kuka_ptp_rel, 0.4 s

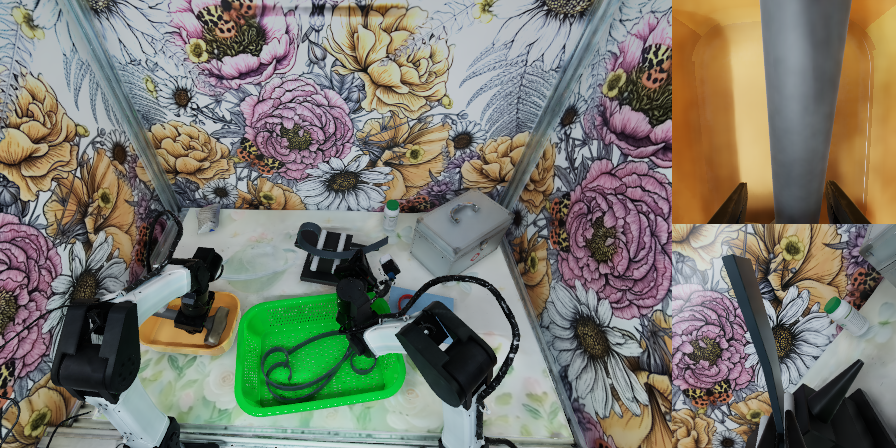R joints 41 108 48 61 50 55, 430 -105 181, 99 -16 1, -9 -58 -81, 4. L joints -5 100 64 -55 -17 -91, 302 329 45, 2 30 -95, 100 -7 0, 51. Camera -117 -58 877, 68 2 -73, 2 -100 -1

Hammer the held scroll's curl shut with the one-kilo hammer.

R: PTP_REL {A1 0.02, A2 0.08, A3 0.04, A4 -0.01, A5 0.02, A6 0.01}
R: GRIP(0.0)
L: PTP_REL {A1 0.08, A2 -0.08, A3 -0.10, A4 0.08, A5 0.00, A6 0.11}
L: GRIP(52.0)
